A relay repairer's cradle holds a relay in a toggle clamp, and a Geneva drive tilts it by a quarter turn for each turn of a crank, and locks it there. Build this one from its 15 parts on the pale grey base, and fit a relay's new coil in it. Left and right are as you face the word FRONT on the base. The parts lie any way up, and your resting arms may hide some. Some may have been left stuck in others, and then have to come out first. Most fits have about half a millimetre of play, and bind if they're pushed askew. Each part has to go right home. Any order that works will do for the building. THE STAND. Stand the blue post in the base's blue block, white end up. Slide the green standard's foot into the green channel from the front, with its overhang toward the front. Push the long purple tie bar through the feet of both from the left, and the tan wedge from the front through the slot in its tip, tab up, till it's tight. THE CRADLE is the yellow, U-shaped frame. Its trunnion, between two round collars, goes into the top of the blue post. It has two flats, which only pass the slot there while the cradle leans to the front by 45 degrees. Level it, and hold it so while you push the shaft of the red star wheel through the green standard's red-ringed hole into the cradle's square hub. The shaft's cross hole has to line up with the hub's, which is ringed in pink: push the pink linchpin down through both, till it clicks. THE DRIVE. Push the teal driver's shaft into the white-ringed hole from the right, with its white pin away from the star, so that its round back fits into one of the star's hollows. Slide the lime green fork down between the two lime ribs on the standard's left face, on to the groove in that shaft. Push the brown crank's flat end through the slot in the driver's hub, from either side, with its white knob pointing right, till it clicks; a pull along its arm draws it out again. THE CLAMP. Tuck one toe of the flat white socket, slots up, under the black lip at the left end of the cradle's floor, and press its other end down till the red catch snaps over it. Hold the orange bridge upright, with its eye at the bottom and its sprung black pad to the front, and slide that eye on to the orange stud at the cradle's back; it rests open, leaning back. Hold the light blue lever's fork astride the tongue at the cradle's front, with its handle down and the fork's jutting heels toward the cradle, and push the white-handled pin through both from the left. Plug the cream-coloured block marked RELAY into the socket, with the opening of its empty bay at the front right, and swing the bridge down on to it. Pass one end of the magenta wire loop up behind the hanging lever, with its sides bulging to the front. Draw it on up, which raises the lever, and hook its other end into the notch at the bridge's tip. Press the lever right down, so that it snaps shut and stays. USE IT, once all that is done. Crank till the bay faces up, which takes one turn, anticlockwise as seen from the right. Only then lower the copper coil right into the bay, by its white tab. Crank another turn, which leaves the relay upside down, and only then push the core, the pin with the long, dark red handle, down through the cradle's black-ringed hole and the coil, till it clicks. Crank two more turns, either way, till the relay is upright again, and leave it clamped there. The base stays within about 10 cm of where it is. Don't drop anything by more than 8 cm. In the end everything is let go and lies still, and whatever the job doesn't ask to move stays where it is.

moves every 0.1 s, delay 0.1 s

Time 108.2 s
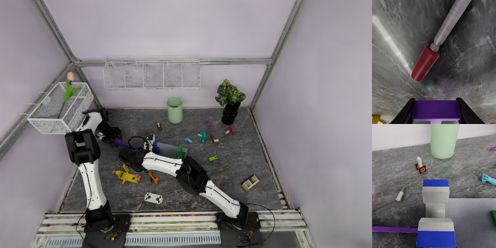C551 R455699370519549585597503477014 L391716385524597492524502597050

R503506498498500497490
R503505499
R502503499499500498490
R502503499
R502503499
R502503499
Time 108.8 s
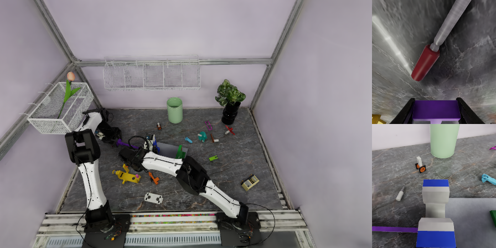C551 R455699370519550584597503477014 L391716385524597492524502597050

R502503499
R502503499
R502503499
R502503499
R502503499
R502503499
R502503499
R502503499
R502503499
R502503500
R502499499
R502495499
R501493498
R499491498501499499490
R498492498
R498494498
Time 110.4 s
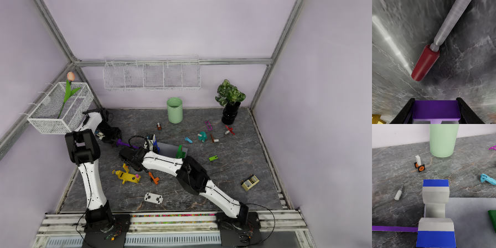C551 R455699370519551584597501477014 L391716385524597492524502597050

R498496498
R497498499
R497498499
R497498498
R497498498
R497498498
R497498498
R497498499
R497498499
R498498499
R498498499
R498498499
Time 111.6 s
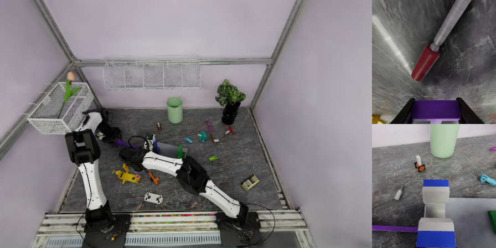C551 R455699370519551584597500477014 L391716385524597492524502597050

R498498499
R498498499
R498498499
R499498499
R499498499
R499498499
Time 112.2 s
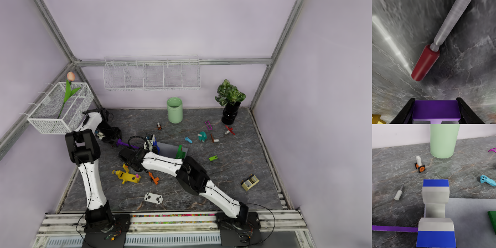C551 R455699370520550584597500477014 L391716385524597492524502597050

R499498500
R499498500
R499498500
R499498500
R499501500500500502490
R499504500
R499505500500501503490
R498506499499500504490
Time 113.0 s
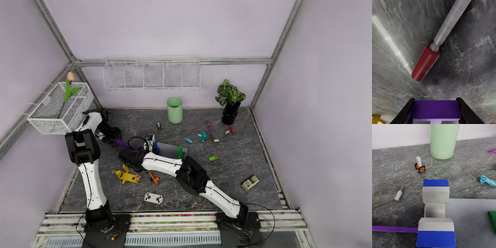C551 R455699370520549585597500477014 L391716385524597492524502597050

R499505500498500503490
R499504500499500502490
R500503501498500502490
R500503501498500502490
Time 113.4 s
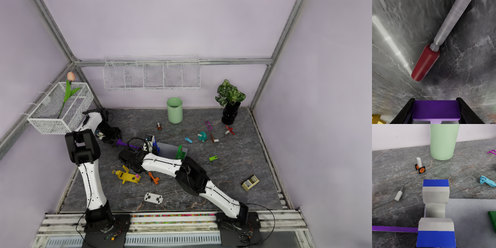C551 R455699369520547586597500477014 L391716385524597492524502597050

R500503501497500502490
R500503501497500502490
R499503501498500502490
R499503501498500503490
R499503501498500503490
R499503501498500502490
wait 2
R500498501
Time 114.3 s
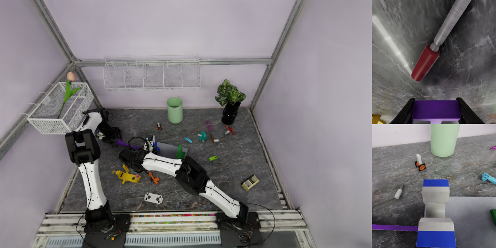C551 R455700370519550584597501477014 L391716385524597492524502597050

R500498500
R500498500
R500498500
R500498500
R500498500
R500498500
R500501501501500501490
R499504501500501502490
R499504501
R499504501
R499505501
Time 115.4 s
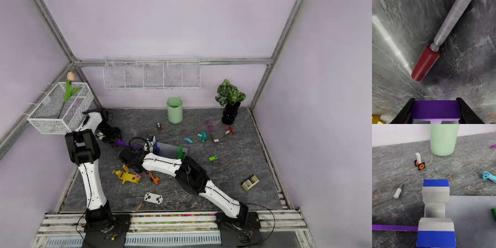C551 R455702370519550584597502477014 L391716385524597492524502597050

R499505501
R499505501501500501490
R499503502
R499500502502500500490
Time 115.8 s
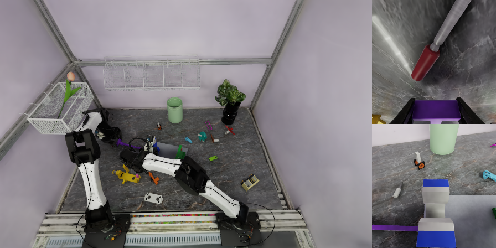C551 R455702370519550584597502477014 L391716385524597492524502597050

R499498502
R499498502
R499498502
R499498502
R499498502
R499498502
R499498502
R499498502
R499498502
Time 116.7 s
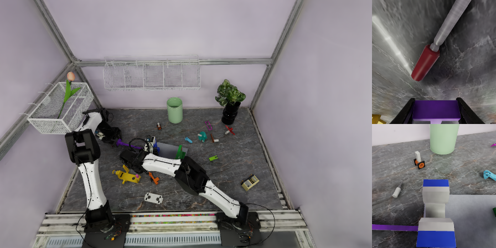C551 R455703370519550584597502477014 L391716385524597492524502597050

R499498502
R500498502
R500498502
R500498502
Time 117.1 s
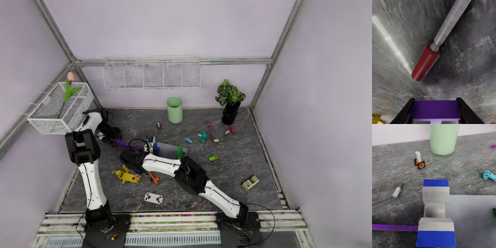C551 R455703370519549585597501477014 L391716385524597492524502597050

R500498502
R500498502
R500503503
R501508504500501502490
R501511505500501503490
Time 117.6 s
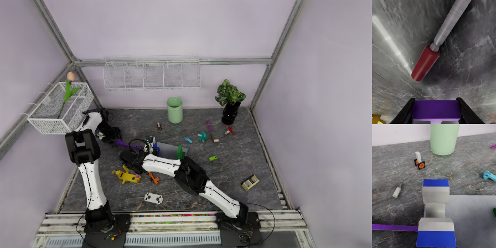C551 R455703369519549585597501477014 L391716385524597492524502597050

R501510505499501503490
R501511505498501503490
R501514505497501503490
R501516505497501503490
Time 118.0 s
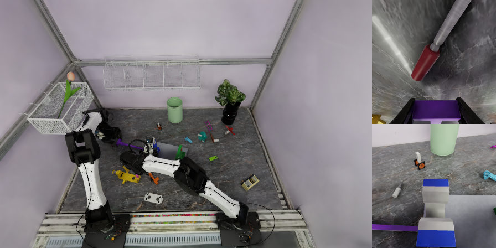C551 R455704369520548586597502477014 L391716385524597492524502597050

R501517505497501503490
R501515505498501502490
R501512505
R501512506
R501512506
R501513505
R501512506
R501512506
R501512506
R501512505
R501512506
R501512506
R501512505
R501512505
R501512505
R501512506
R501506505498500501490
R502500505
R502500505
R502500505
R502500505
R502500505
R502500505
R502500505
R502500505
R502500505
R502500505
R502500505
R502500505
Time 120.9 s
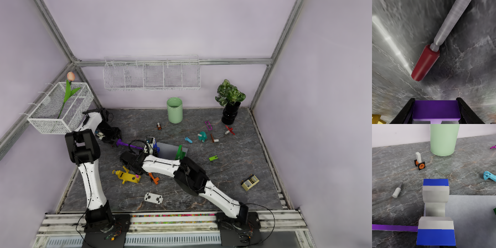C551 R455704369520547586597501477014 L391716385524597492524502597050

R502500505
R502500505
R502500505
R502500505
R502503504498501502490
R502507503497501502490
R502509504497501503490
R502511504496501503490
R501513504496501503490
R501515505496501503490
R501517504496501503490
R501519504496501503490
R501520504497501503490
R501521504497501503490
R501518505498501502490
R502515506498501502490
R501515506
R501515506
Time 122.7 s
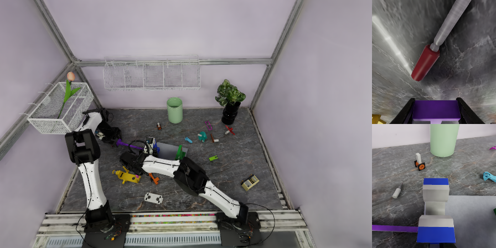C551 R455704369520546587597501477014 L391716385524597492524502597050

R502515506497501502490
R501515506498501502490
R501515506498501502490
R501515506497501502490
R501515506498501502490
R501515506498501502490
R501515506498501502490
R501515506498501502490
R502515506497501502490
R502515506497501502490
R501515506497501502490
R502508505498501501490
R502500505
R502500505
R502500506
R502500506
R502500506
R502500506
R502500506
R502500506
R502500506
R502500506
R502500506
R502500506
R502500506
R502500506
R502500506
R502500506
R502504504497501502490
R501508503497501502490
R501511503496500503490
R501514504495500503490
R501516504495500503490
R501518504495500503490
R501520504495500503490
R500522503495500503490
R501524503495500503490
R501525504495500503490
R501521505496500502490
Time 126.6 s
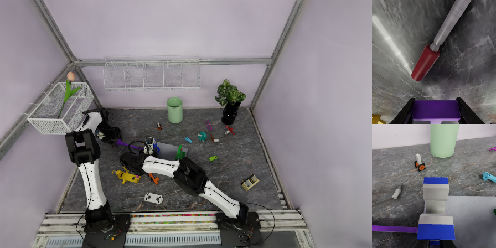C551 R455704370520544587597501477014 L391716385524597492524502597050

R502517506497500502490
R502517506496500502490
R502517506496500502490
R502517506495500502490
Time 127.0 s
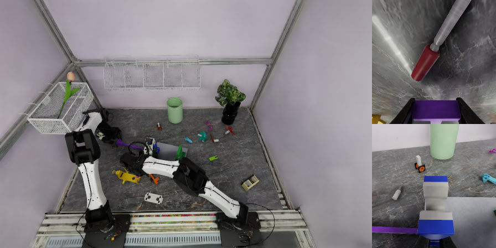C551 R455704370520542588597501477014 L391716385524597492524502597050

R502517506495500502490
R502517506495500503490
R502517506495500503490
R502517506495500503490
R502517506494500503490
R502517506494500503490
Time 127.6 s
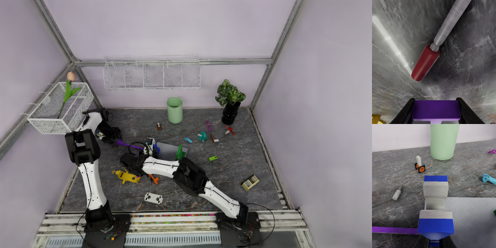C551 R455704370521542588597501477014 L391716385524597492524502597050

R502517506494500503490
R502517506494500503490
R502517506494500503490
R502517506494500503490
R502509505495500502490
R503500504497501501490
R503501504496501501490
R503500505495501502490
R503501505496501501490
R503501504496501501490
R503501504497501501490
R503501504497501501490
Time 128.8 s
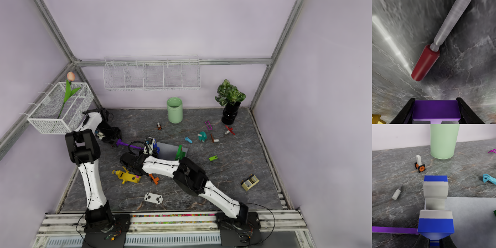C551 R455704370520543588597501477014 L391716385524597492524502597050

R503501504
R503501503
R503501503
R502501503
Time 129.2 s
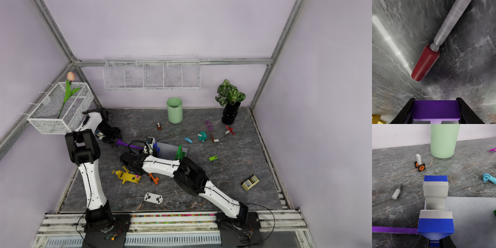C551 R455704370520545587597500477014 L391716385524597492524502597050

R503501503
R503501503
R503501503
R503501503
R503501503
R503501503
R500505501499500502490
R498510499498500503490
R498513498498500503490
R498516498497500503490
R498518498497500503490
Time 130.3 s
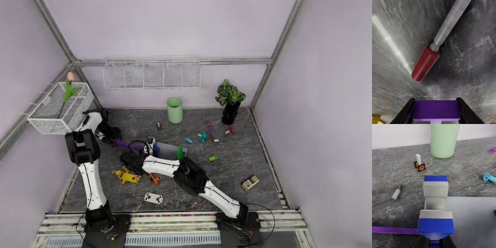C551 R455704370520545587597501477014 L391716385524597492524502597050

R498520498497499503490
R498521498497499502490
R498521498497499502490
R498517498
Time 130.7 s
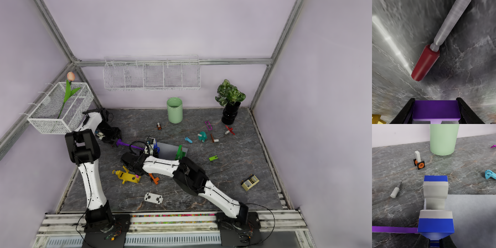C551 R455706370520546587597502477014 L391716385524597492524502597050

R498518499498499501490
R498520499
R498522499
R499516501500499500490
R499511502502499499490
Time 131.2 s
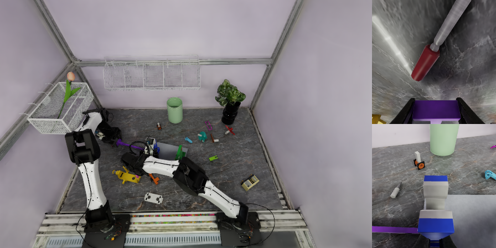C551 R455706370520545587597502477014 L391716385524597492524502597050

R499511502
R499512502
R499512502
R499512502
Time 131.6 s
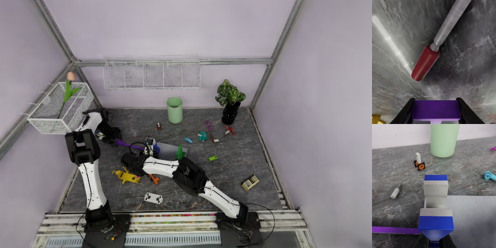C551 R455706370520543588597501477014 L391716385524597492524502597050

R499512502
R499512502
R499512502
R499512502
R499512502
R499512502
R499512502
R499512502
R499512502
R500506501500500500515 L500498499500499498490
R501500500500500500515 L501497498499498497490
R500498495500500500513 L501496498499498497490
R495493482499498498500 L500496498499497496490
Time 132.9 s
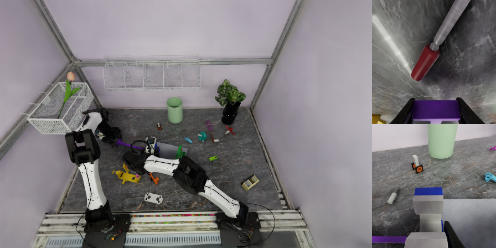C551 R457706374522543588596503474027 L391716385525597492524502597050

R488490468499496497500 L499496498499497497490
R486487461499496496500 L499497498500498497490
R484488458498494496500 L498497499500498498490
R483491457498491497500 L497497499
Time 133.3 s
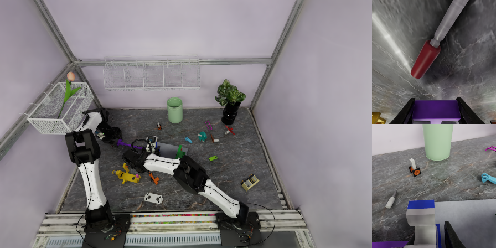C551 R457704373523543587596505472028 L392716385526596492524502597050

R488501459495484496500 L497497499
R492506462493477497500 L497497499
R493501468492472500500 L496497499
R497502470491470498500 L496497498
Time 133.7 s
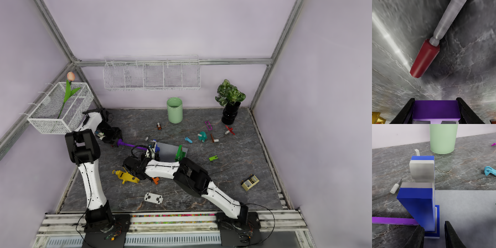C551 R456708366514544589598507482029 L392716385527596492524501597050

R501507472492470494500 L496497498
R501511472493472493500 L496497498
R490504478495474499500 L496497498
R480491482497480504500 L496497498
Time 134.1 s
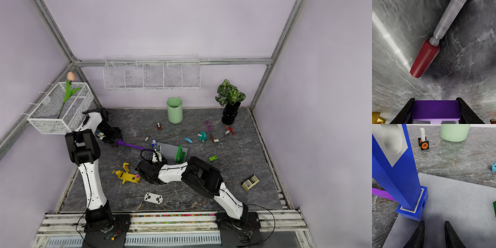C551 R463715362499551586600498502029 L392716385527596492524501597050

R478485482498481505500 L496497498
R479485481498481505500 L496497498
R485489478497480503500 L496497498
R487492479496480503500 L496497498
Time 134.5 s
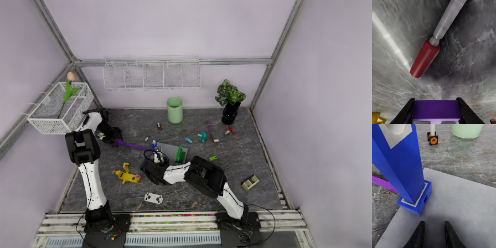C551 R463716361489553584599499514029 L392716385527596492524501597050

R484490480497483503500 L496497498
R484488481497482503500 L496497498
R485488481497481502500 L496497498
R486488480497483501500 L496497498
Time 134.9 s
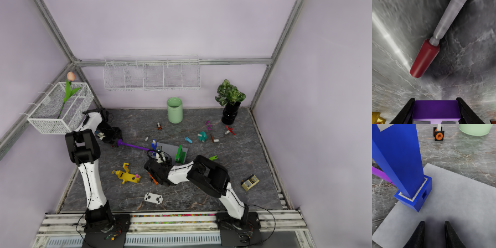C551 R464717361481555581597500523029 L392716385527596492524501597050

R485488480498486501500 L496497498
R482488480498488502500 L496497498
R483488480498489502500 L496497498
R484488480499490502500 L496497498
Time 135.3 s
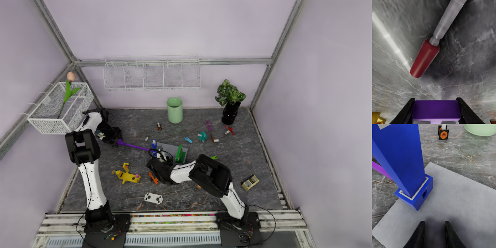C551 R464717361477556579596500528029 L392716385527596492524501597050

R485488480499491502500 L496497498
R488489484499493502500 L496497498
R489493487499494502500 L496497498
R494499491499496500500 L496497498
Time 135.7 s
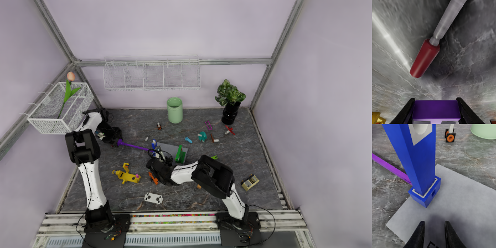C551 R462714358472556578594502533029 L392716385527596492524501597050

R499503496 L496497498
R501503499 L496497498
L496497498
L496497498
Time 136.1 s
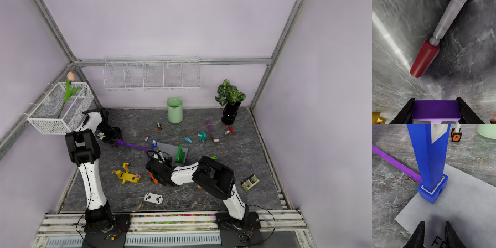C551 R461713356469557576593502536029 L392716385527596492524501597050

R500504500 L497498499
R500507501500500501500 L499499498500497498490
R500510500 L499498498500497497490
R500513500 L498498497500496497490
R500514500499500499500 L498499496500497498490
R501516500 L497499495499497498490
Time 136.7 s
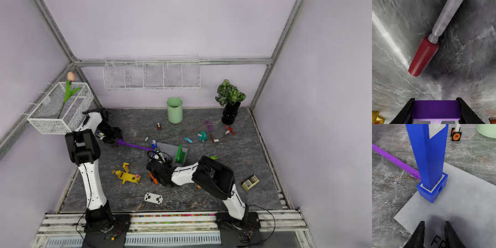C551 R461714356469556577593503536029 L393716385528596492523501597050

R501517500 L496499495499497498490
R502519499498500497500 L496499495499497499490
R504520498497500496500 L496499495499497499490
R504519498497500496500 L495499495499497499490
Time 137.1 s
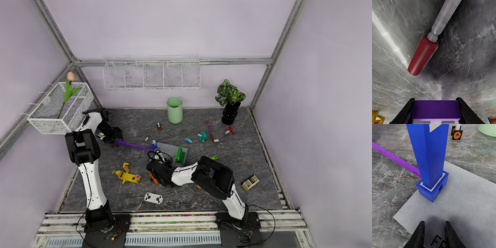C551 R461715356469557576593503536029 L393716385529595493523501597050

R505520498497500495500 L495499495499497499490
R506521498497500494500 L495499495499497499490
R506521498497500494500 L496499495499497499490
R506520498497500495500 L496499495499497499490
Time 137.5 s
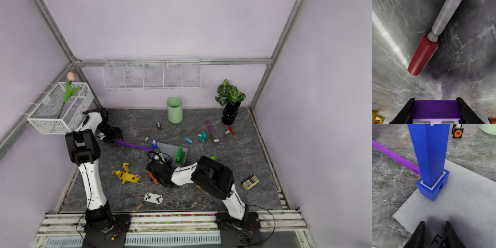C551 R461716356469557576593503537029 L393716385529595493523501597050

R506518499497500495500 L495499495499497499490
R505518499497501495500 L495499495
R505517499498501495500 L495499495
R505516499498501496500 L496499495
